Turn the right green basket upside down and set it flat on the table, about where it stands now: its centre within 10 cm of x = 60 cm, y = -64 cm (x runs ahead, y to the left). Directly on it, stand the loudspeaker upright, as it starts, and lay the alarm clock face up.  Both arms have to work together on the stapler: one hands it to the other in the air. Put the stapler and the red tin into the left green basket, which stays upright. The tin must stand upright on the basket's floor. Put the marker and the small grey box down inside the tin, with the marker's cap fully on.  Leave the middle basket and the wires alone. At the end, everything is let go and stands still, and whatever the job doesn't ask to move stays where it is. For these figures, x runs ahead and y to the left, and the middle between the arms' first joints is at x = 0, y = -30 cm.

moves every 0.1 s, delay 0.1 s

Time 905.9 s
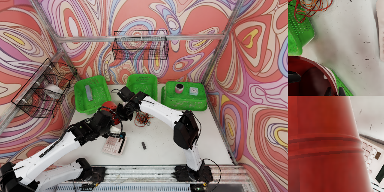C550 R452663346436576496576563483025 L446670342516579559457560432007

hold
hold
R506494494
R513489488
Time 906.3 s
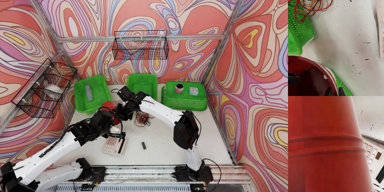C550 R452663346435576496576563484025 L446670342516579559457560432007

R521480482
R529471476
R535462473
R539459472
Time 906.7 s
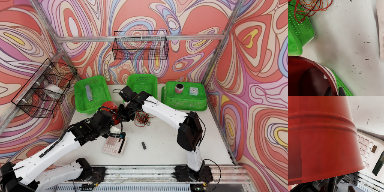C550 R456659343436577496576563484025 L446670342516579559457560432007

R530474479
R520489486
R512502492498500497500
R508507495498500497500
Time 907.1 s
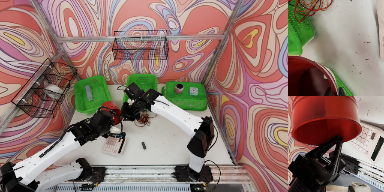C550 R463649338434575497574565485025 L446670342516579559457560432007

R507505496
R506505497
R505502497
R504498498
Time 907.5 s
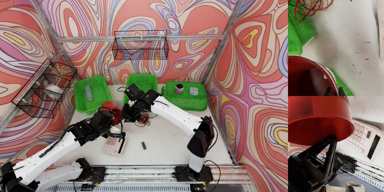C550 R464651337436577495576563484025 L446670342516579559458560432007

R502495499
R502495499
R501497500
hold
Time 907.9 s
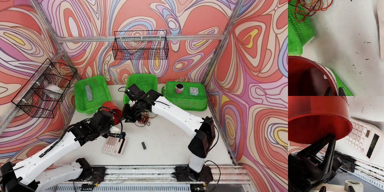C550 R465650336435576496576563484025 L446670342516579560458560432007

hold
hold
R511512494510499494500
R523523488520497488500
R533530483529496484500
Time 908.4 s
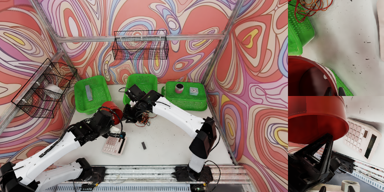C550 R469655334440580499580559487025 L446670342516579560458560432007

R532527484535495483500
R531525491539496483505
R531527496540497483505
R532528499541498482500
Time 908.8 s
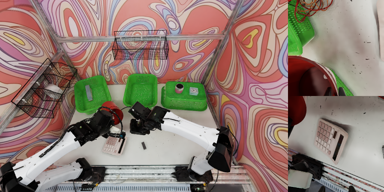C550 R479664324454587515589546508028 L446670342516579560458560432007

R532526500541498482500
R531525500541499483500
R531524500542499484500
R524531501536501487500
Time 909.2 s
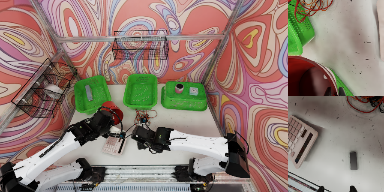C550 R491676317470586542594520528029 L446670342516579560458560432007

R516537502531502491500
R502541505522504497500
R492545504515505501500
R488527505510505505500
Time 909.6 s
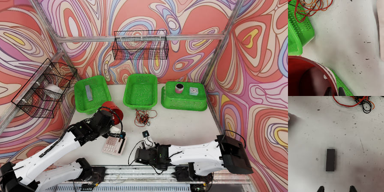C550 R498692314480577560593497535029 L446670342516579560458560432007

R487509505507505507500
R488494506506504508500
R491494505505504506500
R495496504504503504500
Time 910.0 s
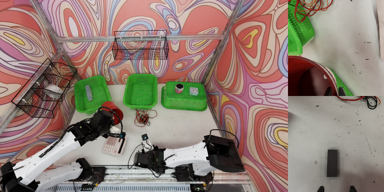C550 R496698314479574563594498534029 L446670342516579560458560432007

R497497504504503502500
R499498503503503501500
R500499502502502500500
R499499501
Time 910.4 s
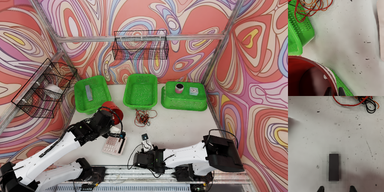C550 R495697315479572566595499532029 L446670342516579560458560432007

hold
hold
R498499499
R499499499
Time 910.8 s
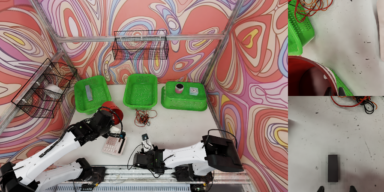C550 R495697316479571567595499531029 L446670342516579560458560432007

hold
hold
hold
R497514504500499499500
R492528508500498499500
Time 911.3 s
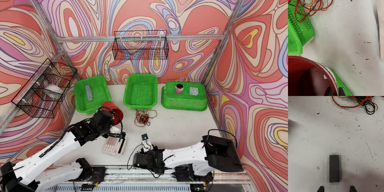C550 R495697315479571567595499531029 L446670342516579560458560432007

R493528508
R497520506
R497506502499498502500
R497510503499498502500
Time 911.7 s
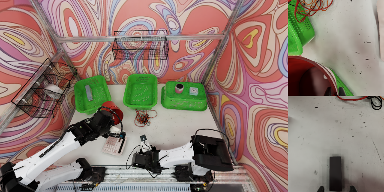C550 R492703317479571567595498531029 L446670342516579560458560432007

R500519504
R502523505
R502522503
R500513502
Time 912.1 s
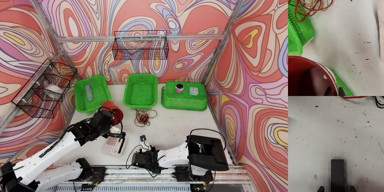C550 R492707318479571568595498531029 L446670342516579560458560432007

R500508501
R502506500498498500495
R504507500498498499495
R505508500498498498492
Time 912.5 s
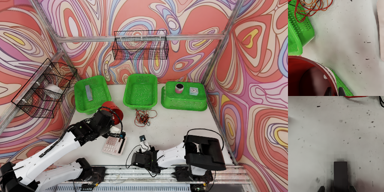C550 R491708319478570568595500532025 L446670342516579560458560432007

R505507500498498498492
R505507499498499498492
R505507498498499498492
R504506497497499498493
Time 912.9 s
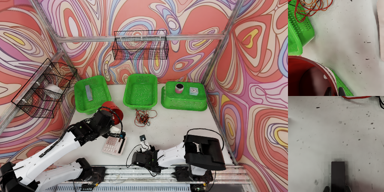C550 R491708320477569569595500532015 L446670342516579560458560432007

R505506497497499498494
R506506497498499497495
R506506497498499497495
R506506497498499496495
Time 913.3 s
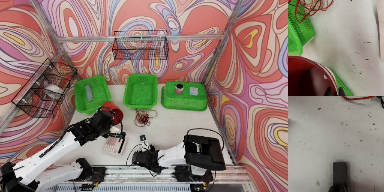C550 R490708320475569568595502532004 L446670342516579560458560432007

R506505497498500496500
R507505498499500496500
R507505498499500496500
R506505498499500496500
R506485498499500496506
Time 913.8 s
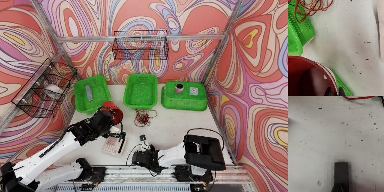C550 R490708320475569568595502532000 L446670342516579560458560432007

R506465498499500497500
R504466499
R493468503502501504500
R484474507505502508500
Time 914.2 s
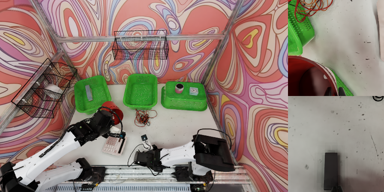C550 R497706316483577562593493535000 L446670342516579560458560432007

R480476509506502510500
R476474510507502512500
R473473511507502514500
R475475511507502513500
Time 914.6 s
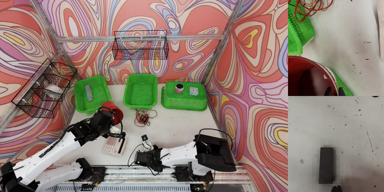C550 R497705316484577561593492535000 L446670342516579560458560432007

R482480509507502511500
R488486507506502508500
R493491505504502505500
R496495502502501503500
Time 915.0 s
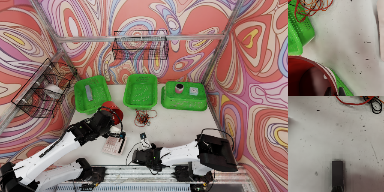C550 R493700319479572566594498533000 L446670342516579560458560432007

R497498500
hold
hold
hold
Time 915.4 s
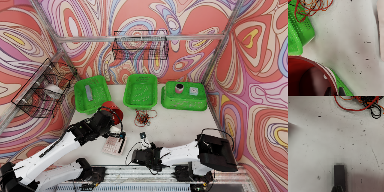C550 R492699319478571567595499533000 L446670342516579560458560432007

hold
R502507498499499500516
R505513496499499500516
R507518495499498499528
R511524494499497498518
R508520494499497498510
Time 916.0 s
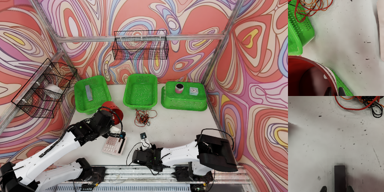C550 R493701319476570567594500533032 L446670342516579560458560432007

R506516495499498498500
R502519497499498497500
R503526500499498497500
R504529500499498496500
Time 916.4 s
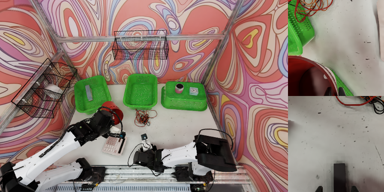C550 R492704319475570567594502533032 L446670342516579560458560432007

R505526500498498496500
R503517500498498497500
R504513499498498498500
R506512498498498497495
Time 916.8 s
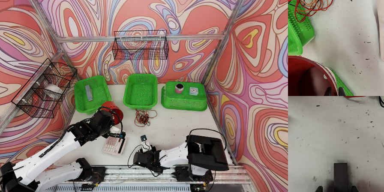C550 R492708319475570567594501534032 L446670342516579560458560432007

R508513498498498496495
R508513497498498495492
R509513497498499495492
R508512497498499495492
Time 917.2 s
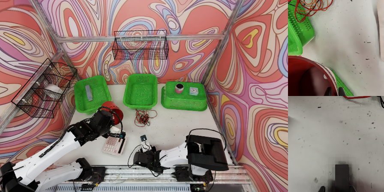C550 R492708319474569568594502534025 L446670342516579560458560432007

R507511497497499496492
R507511496497499496492
R507510496496499496492
R506510495496499496494
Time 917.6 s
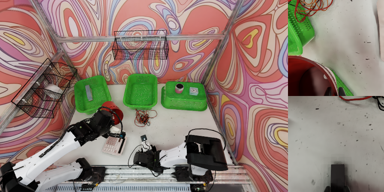C550 R492708320475568569594501534014 L446670342516579560458560432007

R507511495496499496495
R508511495496499495495
R508510495497499495495
R508510496497499495500
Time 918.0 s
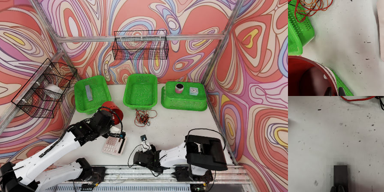C550 R491708320474568569594502534001 L446670342516579560458560432007

R509510496497499495500
R509510496497499495500
R509510496497499495500
R509490496497499495500
R509470496497499495500
R509471496497499495500
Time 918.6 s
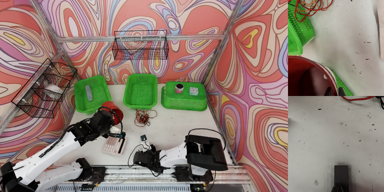C550 R493708318475571566594500535000 L446670342516579560458560432007

R502473500
R498482503
R496485504503501502500
R493483505504502504500
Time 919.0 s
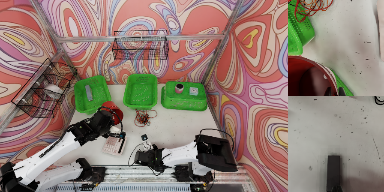C550 R496705317479575563593496536000 L446670342516579560458560432007

R491482506504502505500
R490482506504502506500
R493485506504502505500
R497490505504502503500
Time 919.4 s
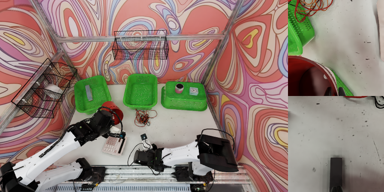C550 R494702318477573564593499536000 L446670342516579560458560432007

R499495503503501502500
R499498502
hold
hold
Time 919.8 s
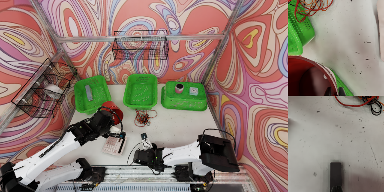C550 R494701319477572566594498535000 L446670342516579560458560432007

hold
hold
hold
R501502499
